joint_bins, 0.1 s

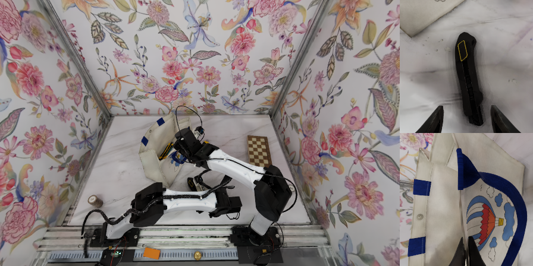R joints 47 96 77 -18 14 74, 352 32 209, 70 41 -58, -22 -65 -73, 6. L joints -81 132 107 -79 -35 -111, 158 -65 53, 53 30 -80, 45 -89 -3, 58. Camera -138 -58 873, 64 -1 -77, -1 -100 0

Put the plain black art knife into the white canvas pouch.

128 128 128 128 128 128 0 129 129 124 134 128 130 156
